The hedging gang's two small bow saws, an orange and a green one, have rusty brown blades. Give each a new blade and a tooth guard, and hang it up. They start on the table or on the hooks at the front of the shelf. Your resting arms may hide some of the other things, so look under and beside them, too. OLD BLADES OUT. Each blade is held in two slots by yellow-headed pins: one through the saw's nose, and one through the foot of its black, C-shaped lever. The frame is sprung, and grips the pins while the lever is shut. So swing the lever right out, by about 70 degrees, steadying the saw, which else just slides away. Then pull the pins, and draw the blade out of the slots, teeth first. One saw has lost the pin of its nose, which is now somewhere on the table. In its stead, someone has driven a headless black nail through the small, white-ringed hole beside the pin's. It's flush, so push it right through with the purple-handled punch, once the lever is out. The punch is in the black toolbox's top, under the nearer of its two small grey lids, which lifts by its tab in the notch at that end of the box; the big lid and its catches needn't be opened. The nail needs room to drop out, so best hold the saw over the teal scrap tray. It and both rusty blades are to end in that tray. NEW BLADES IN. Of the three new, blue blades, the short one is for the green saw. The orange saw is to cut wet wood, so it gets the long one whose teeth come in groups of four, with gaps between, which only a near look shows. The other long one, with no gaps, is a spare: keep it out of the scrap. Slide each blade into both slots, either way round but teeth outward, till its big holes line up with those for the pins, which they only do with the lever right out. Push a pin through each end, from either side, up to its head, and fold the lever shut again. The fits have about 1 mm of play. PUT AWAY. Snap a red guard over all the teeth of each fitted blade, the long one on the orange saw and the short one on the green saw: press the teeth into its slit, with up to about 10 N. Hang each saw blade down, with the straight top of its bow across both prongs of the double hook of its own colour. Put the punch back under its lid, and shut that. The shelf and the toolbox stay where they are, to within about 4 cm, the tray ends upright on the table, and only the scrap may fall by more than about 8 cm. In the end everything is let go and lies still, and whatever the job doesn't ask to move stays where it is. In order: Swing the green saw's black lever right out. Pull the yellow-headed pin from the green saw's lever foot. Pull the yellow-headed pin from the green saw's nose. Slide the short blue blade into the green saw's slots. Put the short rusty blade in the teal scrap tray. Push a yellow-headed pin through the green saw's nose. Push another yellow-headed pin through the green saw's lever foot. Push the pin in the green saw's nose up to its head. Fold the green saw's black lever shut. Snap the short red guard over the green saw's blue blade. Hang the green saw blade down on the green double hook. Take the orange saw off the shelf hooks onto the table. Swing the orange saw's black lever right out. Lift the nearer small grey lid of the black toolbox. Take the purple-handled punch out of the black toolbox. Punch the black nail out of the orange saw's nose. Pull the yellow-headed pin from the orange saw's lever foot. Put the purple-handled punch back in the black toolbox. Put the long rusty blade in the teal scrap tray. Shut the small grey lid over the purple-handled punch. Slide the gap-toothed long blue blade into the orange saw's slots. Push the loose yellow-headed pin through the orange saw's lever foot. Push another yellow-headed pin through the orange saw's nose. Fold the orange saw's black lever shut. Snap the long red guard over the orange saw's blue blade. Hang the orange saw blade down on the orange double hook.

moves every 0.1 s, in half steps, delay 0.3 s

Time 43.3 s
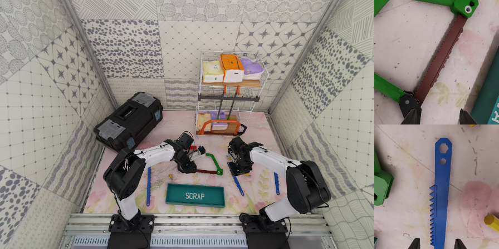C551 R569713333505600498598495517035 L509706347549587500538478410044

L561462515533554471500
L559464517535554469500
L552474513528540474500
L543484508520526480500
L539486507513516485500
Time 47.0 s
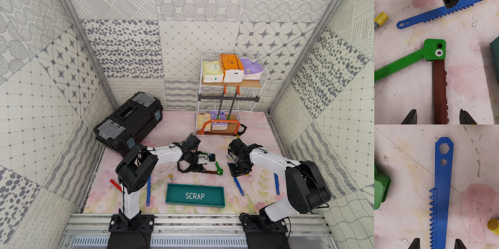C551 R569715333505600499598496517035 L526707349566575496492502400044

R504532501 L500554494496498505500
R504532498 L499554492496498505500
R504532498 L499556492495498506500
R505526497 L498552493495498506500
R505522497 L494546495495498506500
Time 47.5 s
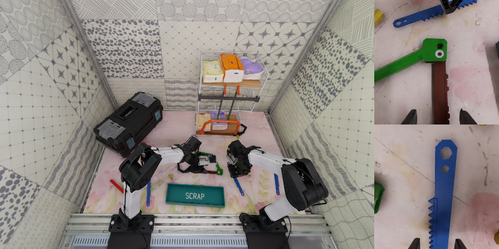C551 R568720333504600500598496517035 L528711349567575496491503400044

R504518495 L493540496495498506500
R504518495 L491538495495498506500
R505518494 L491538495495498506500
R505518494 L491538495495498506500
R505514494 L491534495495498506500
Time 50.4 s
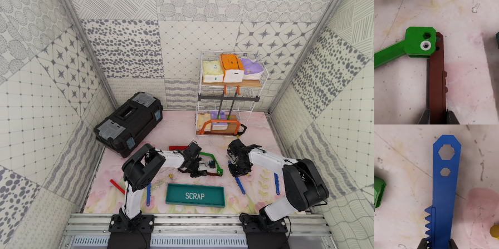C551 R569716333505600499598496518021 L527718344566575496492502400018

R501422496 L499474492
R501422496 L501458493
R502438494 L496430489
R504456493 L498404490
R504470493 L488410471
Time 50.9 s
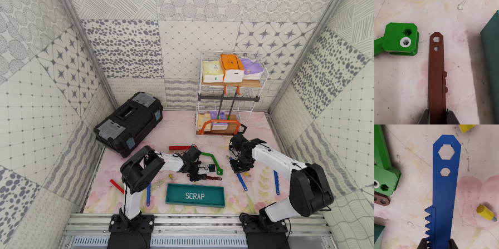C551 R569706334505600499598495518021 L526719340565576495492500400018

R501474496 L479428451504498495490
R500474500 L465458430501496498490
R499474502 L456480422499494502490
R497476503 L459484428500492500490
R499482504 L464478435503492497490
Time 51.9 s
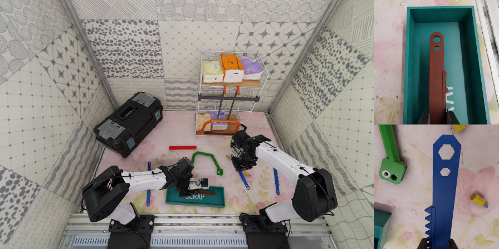C551 R569699333505600499598496518021 L513708317563578494494498400018

L520508514508498491490
L516506512507498492490
L515506510505498494490
L515502510505500491490
L513506509504500493490
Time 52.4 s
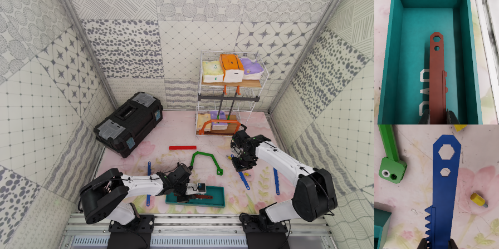C551 R569699333505600499598496518021 L510713313562578496496498400018

L512508508502500494490
L515506507504500493490
L515506507504500493490
L513500506504500493490
L513496506504500495490
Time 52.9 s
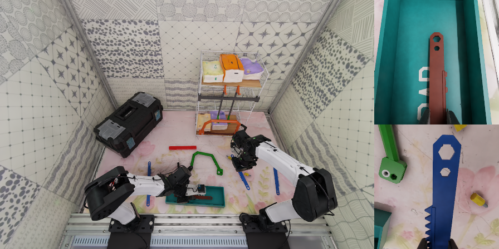C551 R569699333505600499598496518021 L510716313563578497497498400018

L510494506
L509494505
L509494505
L509494505
L509494505
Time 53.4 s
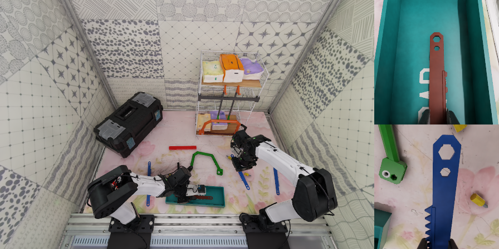C551 R569699333505600499598496518021 L511718314564577498497499400018

L509494505
L508494507
L506494505
L506494505
L505494504
L503496503
hold
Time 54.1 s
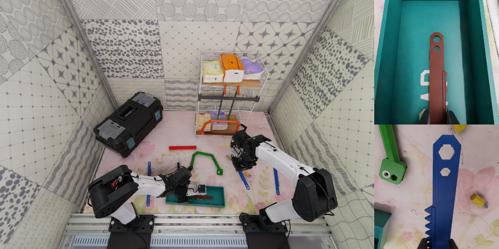C551 R569699333505600499598496518021 L511718314564577498497500400018

hold
hold
L500498500498502499518
L500498500498502499518
L501498498498502499515
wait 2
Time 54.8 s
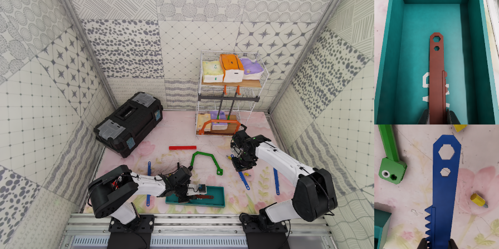C551 R569699333505600499598496518021 L512717314565576499497500400026

hold
hold
hold
hold
hold
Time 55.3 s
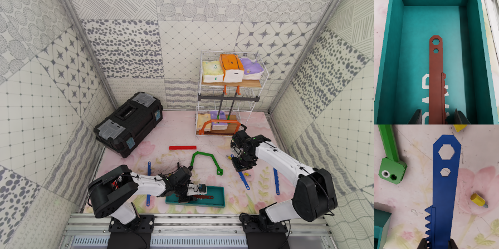C551 R569699333505600499598496518021 L512717314565576498497500400034

L497480500
L497460500
R517500486500492500490 L500434516503500500508
R533500471500484500490 L502418528503502500508
R533498468500482500490 L496436526502502501505
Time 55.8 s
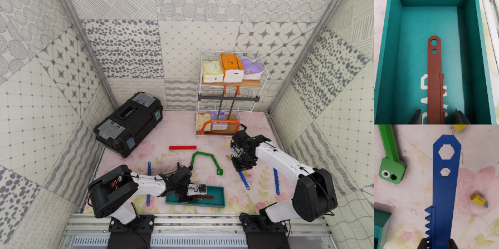C551 R569699333505600499598496518021 L512716314565576497496499400034

R541498461500474500490 L494466537499504504500
R545500454497468497490 L491494547496508507500
R555504442495462496490 L498502567498508506500
R541500456497468497490 L499504550499510504500
R528502461497464497490 L503502545499512502500
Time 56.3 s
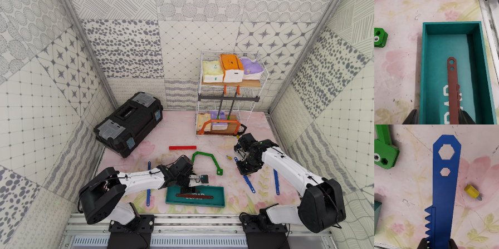C551 R575699328504600501597496524021 L515703322567574499497502400042

R517504465494462498490 L505498549499512502500
R517506459494460498490 L509498569499512502500
R515504468494468498490 L505498549499510502500
R494504476494468498490 L503500545497510503500
R473506485494464498490 L502502547495512503500
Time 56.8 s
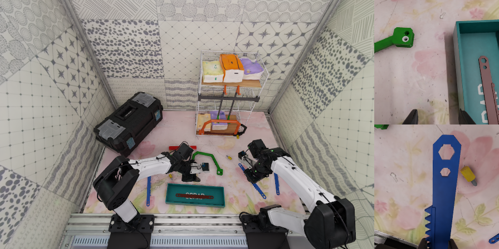C551 R582699320504600503591495541021 L517703337566575497494502400042

R461510487494460498490 L506502566495510503500
R471510488494470498490 L502504547496508502500
R459512499494472498490 L500502540495510503500
R441512507497472497490 L503502542495512503500
R422512514498466499490 L508500565495510503500
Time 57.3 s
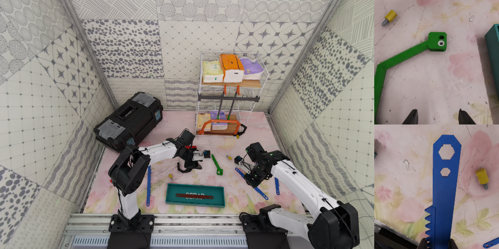C551 R580700317504600503581495558021 L520702353566575496490504401042

R441504520502478501490 L501504545495508503500
R436498529506480502490 L499506538493508505500
R427498530506478502490 L501508538490510505500
R411500529504470501490 L507506559492510503500
R432500526503480503490 L499508541492508503500
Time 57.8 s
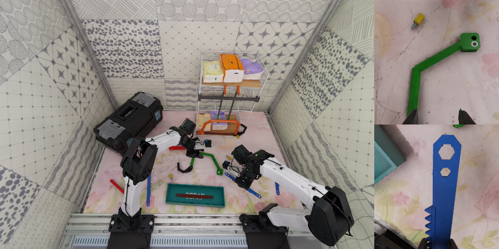C551 R571703317505600500568496573021 L522700367566575495487506401042

R431500528503478503490 L497528513489506504500
R423500526503474503490 L502544489488506505500
R408502527503468503490 L512556486489506504500
R404506526503466503490 L510544488492504503500
R404506526503464503490 L509524489494504500500
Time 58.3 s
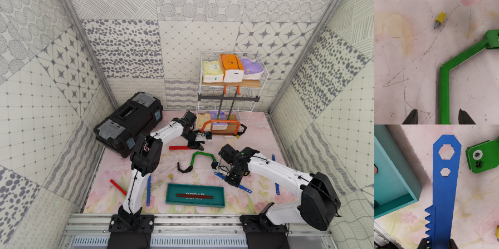C551 R559704321505600501556496583021 L524701379566575494483507402042

R408506524503464503490 L508506494
R432504518502472501490 L508502494
R444502516502476501490 L508504491
R451502514503478500490 L506506490
R450502512501478498490 L505506491
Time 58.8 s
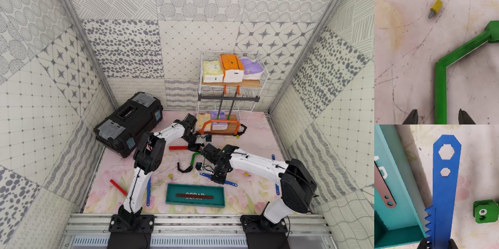C551 R544705325504600503540496592021 L525707378564576491482503402042

R455504509501480498490 L504506493
R464504508501482498490 L502504494
R471504506498484499490 L502502494
R471504506498486499490
R471506506500486497490
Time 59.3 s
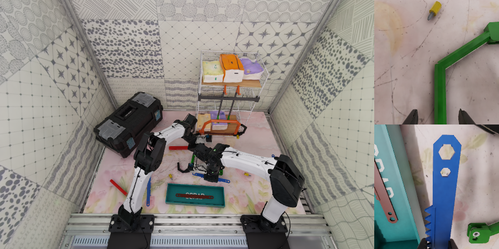C551 R534706328502600504529496596021 L525707378565576490481502402042

R473506503500486497490
R475506502500486497490
R482504503500490497490
R486502501500492497490
R489502501500492497490
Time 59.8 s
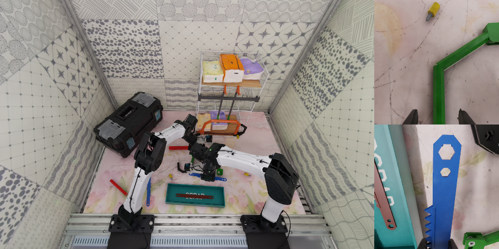C551 R530706329502600504524495597021 L526707377565575489481502402042

R492504501500492497490
R492504501500494497490
R492504501500494497490
R492504501
R496502499
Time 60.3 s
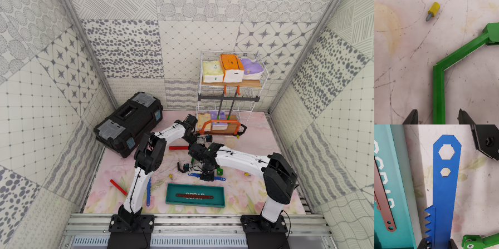C551 R529706329501600504522495597021 L526707377565575489481502402042

hold
hold
hold
hold
hold
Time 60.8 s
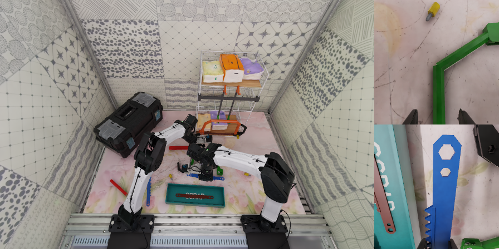C551 R528707329502600504519496598021 L526707377565575489481502402042

hold
R502512504 L503512500
R502524507 L506526500
R502544510 L510538498
R504562511 L511550496
R506554508 L510544498
R506548508 L509542502
R502538510 L509536505
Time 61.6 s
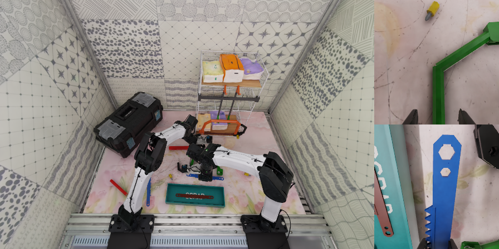C551 R528708330502600504519495598021 L526708377565575489481502402042

R505540510 L509536505
R509542511 L509540502
R511534509 L507534501
R510526513 L504526501
R510520516 L502518501
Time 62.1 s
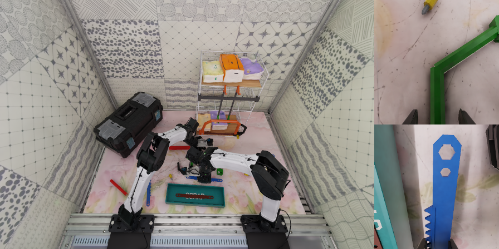C551 R527716330502600504518495598021 L528714377565575489480502402042

R511518518 L500516503
R511518520 L499516502
R509514521 L499516502
R507512522 L500514500
R504508520 L499512502
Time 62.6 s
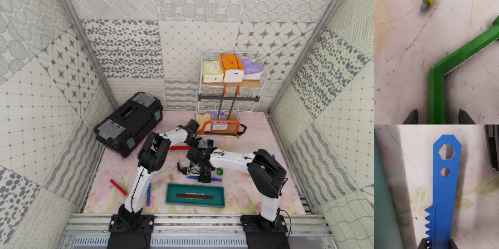C551 R528719332503600504518496598021 L528716376565575489480503402042

R501504517 L499506502
R498504514
R498502511
R499502510
R500502506
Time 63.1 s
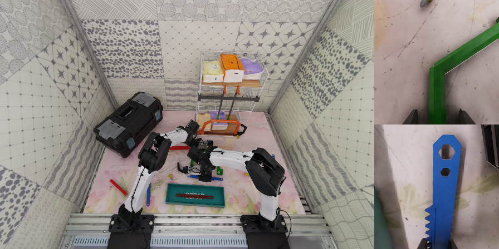C551 R529721334503600503518496598021 L528718376565575489481502402042

hold
hold
hold
hold
hold
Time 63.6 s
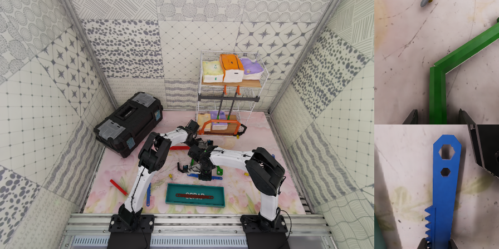C551 R529721335502600504519495598021 L528718377565575489481502402042

L500498500502500501460
L500500500499500502460
L501498498500500500480
L501498498500500500486
L500498500500500500486
L501498498500500500486
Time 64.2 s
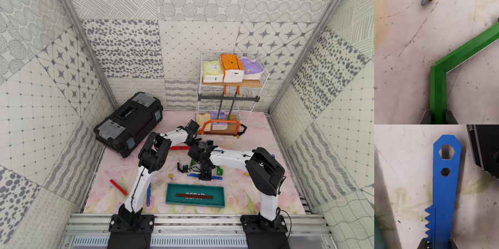C551 R529721335502600505519495598021 L528718377564576489481502402016

R502502501
R503502505
R504502511
R503500515
R499496520
R496494523501500498490
R496492523
R499494520
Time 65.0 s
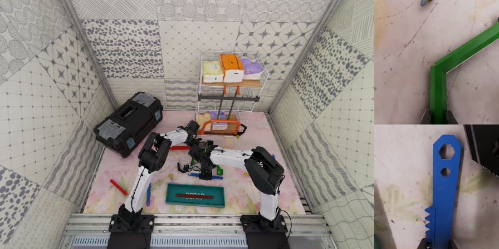C551 R530722336503600504519496598021 L528718377564576489481502402016

R499496523
R499498528
R499498526
R499498526506504502490
R500498524507506501490
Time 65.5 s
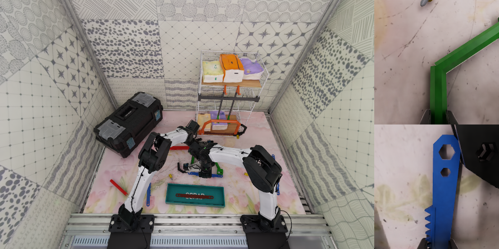C551 R530722338504600502518497598021 L528718377564576489481502402016

R498498524507506501490
R498498524507506501490
R498498524507506501490
R500498521507506501490
R499498520507506501490
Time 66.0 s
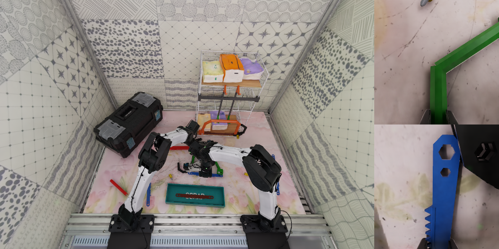C551 R530722339503600501516499599021 L528718377564576489481502402016

R499498520507506501490
R499498520507506501490
R497500513507504501490
R495500506507504501490
R493500499507504501490
R492500491507504501490
R490500484507504501490
R491498479507504501490
R492498475507502501490
R492498469
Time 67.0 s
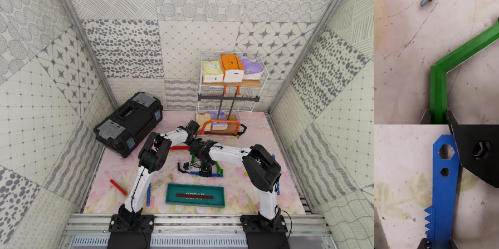C551 R530722339503600500517499598021 L528718377564576489481502402016

R492496464
R493494462
R494490464
R496488462
R494482458497496503490
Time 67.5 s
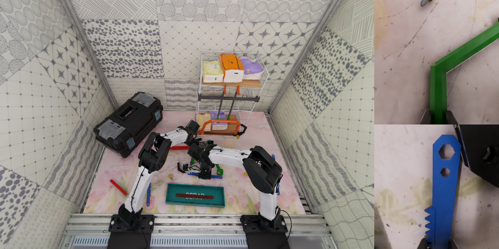C551 R529723337504600504520495598021 L528718377564576489481502402016

R494482455496494502490
R496482459495494503490
R497482466495494503490
R500484469495494503490
R500484469495494503490
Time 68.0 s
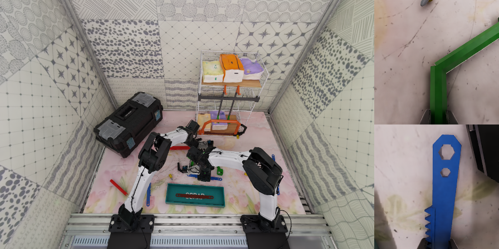C551 R529723335505600506521493598021 L528718377564576489481502402016

R500484469495494503490
R498484475496496502490
R499490480
R500498484
R503502490
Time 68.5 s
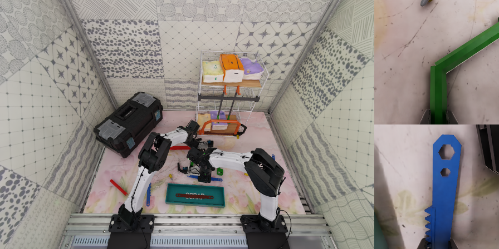C551 R529722333504600506520493598021 L528718377564576489481502402016

R502502494
hold
hold
hold
hold
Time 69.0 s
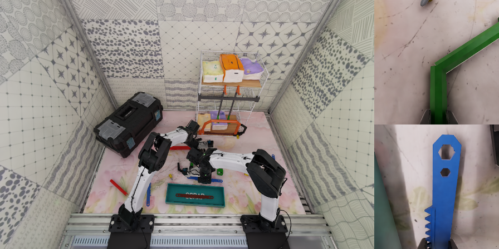C551 R529721331504600504519495598021 L528718377564576489481502402016

R500502506
R504502511
R504502514
R504502520
R503502521
R502502525
R502502528
R501502530
R498502524
R496504520
R497506516
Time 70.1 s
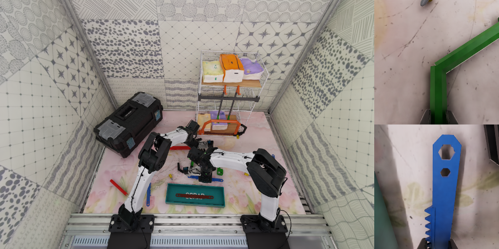C551 R530720333504600504520495598021 L528718377564576489481502402016

R497508516
R497508516
R498508514
R498506511
R499504507
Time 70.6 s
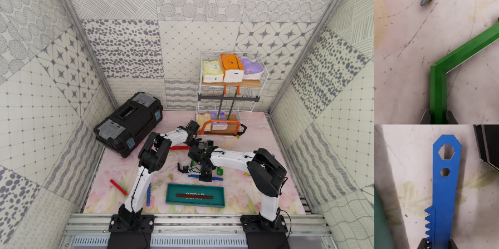C551 R530720334503600504519495598021 L528718377564576489481502402016

R496500505
hold
hold
hold
hold
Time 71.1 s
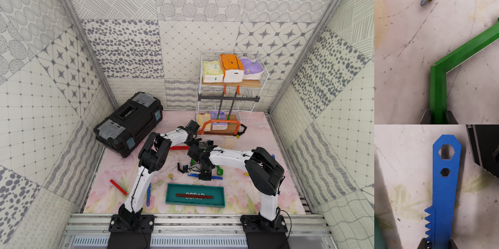C551 R529721335504600504519495598021 L528718377564576489481502402016

R502502504
R502500507
R502500513
R501500517
R501500517
R504500517
R503498518
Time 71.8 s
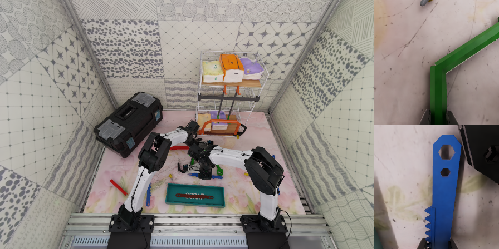C551 R529721337503600504519495598021 L528718377564576489481502402016

R501498520
R501498514
R501500517
R503502518
R501502517
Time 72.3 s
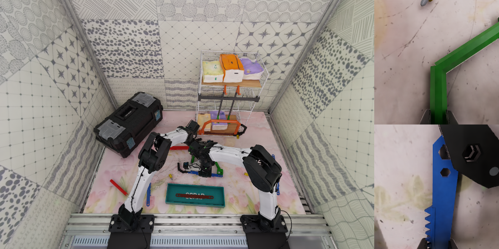C551 R530721339504600503520497598021 L528718377564576489481502402016

R502500513
R502500507
R502500504
R502500504
R502500504
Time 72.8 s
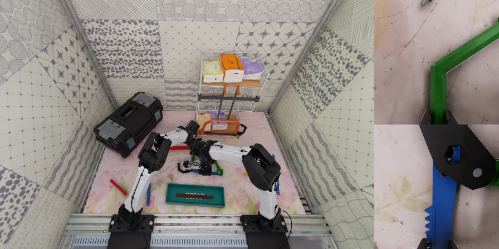C551 R530722342503600503519497598021 L528718377564576489481502402016

hold
hold
hold
hold
R500500503
R499500504
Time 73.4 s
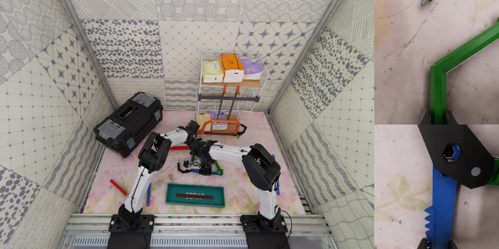C551 R530722342504600503519496598021 L528718377564576489481502402016

R500500506500498500490
R499500507
R500500506
hold
hold
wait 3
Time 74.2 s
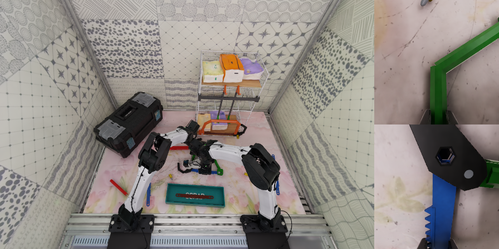C551 R530722343503600504518496598021 L528718377564576489481502402016

R503500500500500500523 L499500502500500500526
R503500500500500500523 L500500500500500500526
R503500500500500500520 L500500500500500500521
hold
hold
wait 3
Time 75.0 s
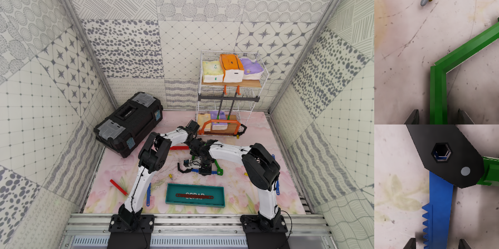C551 R530722344504600504518495598043 L528718377564576489481502402040

hold
R500486497 L489484504
R500474497 L479466506
R498452493 L466444505
R495430493 L455424506
R498416475 L452436506495488503500
R505408451503500500500 L459458502488478508500
R511416435 L468486494482472511500
R540440450498506490500 L471504485477468514500
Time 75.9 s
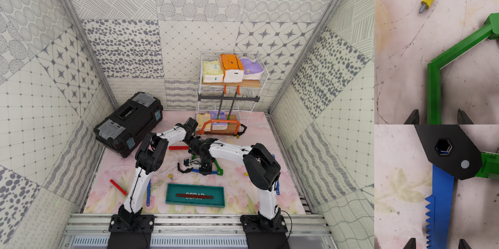C551 R531718343505600503518496598043 L525711376564576489481503402040

R574468472493512484500 L470510482476466516500
R601486487491516477500 L471504485477464514500
R583492492493514481500 L478500492484472510500
R580488495496512483500 L480498493485472508500
R582486497497510485500 L478502492484470510500
